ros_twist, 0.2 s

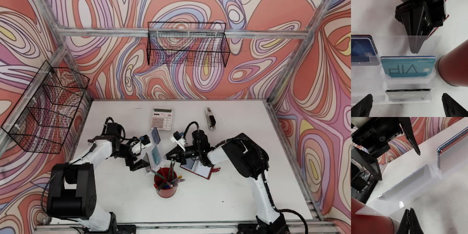R 313 88 64, -14 97 -18, 85 3 -53, 0. L 301 185 101, 18 -68 -71, -96 -29 3, 93. Camera -115 59 891, 63 -2 -77, -1 -100 1

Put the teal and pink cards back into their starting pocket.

right_twist: {linear: {x: -0.010, y: 0.003, z: 0.001}, angular: {x: 0.05, y: 0.02, z: 0.01}}
right_gripper: {position: 0.000}
left_twist: {linear: {x: 0.009, y: -0.022, z: 0.039}, angular: {x: -0.13, y: -0.07, z: -0.03}}
left_gripper: {position: 0.094}
